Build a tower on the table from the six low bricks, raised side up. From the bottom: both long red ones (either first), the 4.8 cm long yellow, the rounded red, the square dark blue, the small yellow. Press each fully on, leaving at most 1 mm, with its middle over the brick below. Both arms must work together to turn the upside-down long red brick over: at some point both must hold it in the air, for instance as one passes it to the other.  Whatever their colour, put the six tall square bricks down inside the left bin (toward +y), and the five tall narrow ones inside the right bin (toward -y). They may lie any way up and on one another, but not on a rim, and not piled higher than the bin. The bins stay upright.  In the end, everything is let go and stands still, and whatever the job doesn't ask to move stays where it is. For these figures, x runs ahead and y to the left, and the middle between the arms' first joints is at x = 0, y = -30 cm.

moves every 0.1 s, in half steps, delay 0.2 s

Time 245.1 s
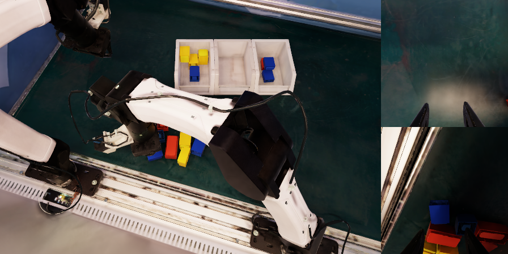C564 R467659312499600501474499596046 L434637376509595531596500472041

R504500498 L502498504
R504500498 L502498504
L502498504
L501498503
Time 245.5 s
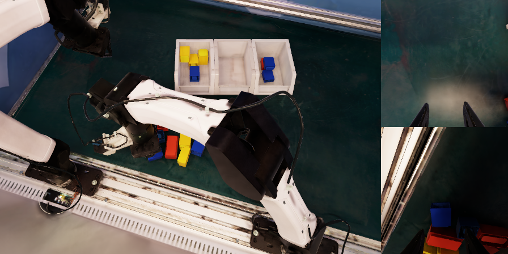C564 R467660312499600500473499596046 L434637375509595531596500471041

L500498504
L500498504
L501498503
L501498503
L500498504
R497520498500498500500 L500498504
R492540493 L501498503
R494552494 L501498503
R496556495
R497550501 L498498503
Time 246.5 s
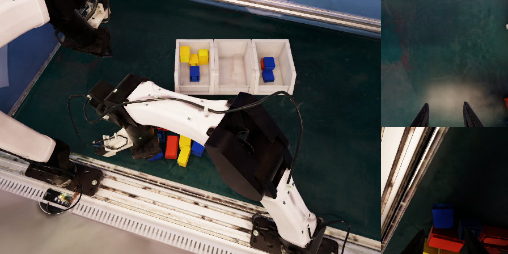C564 R467663310500600500472500596046 L434637375509595531596500471041

R495542504
R495538504499500502500
R498540503
R501532503
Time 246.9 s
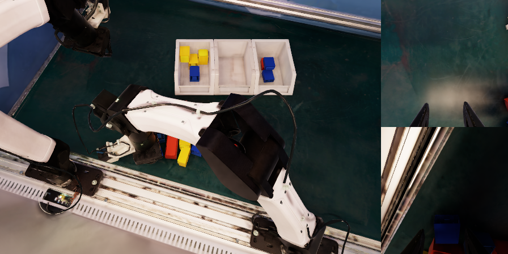C564 R467668310501600499472501596046 L434637376510594531596500471041

R502524501
R499516502
R499514502
R502514501
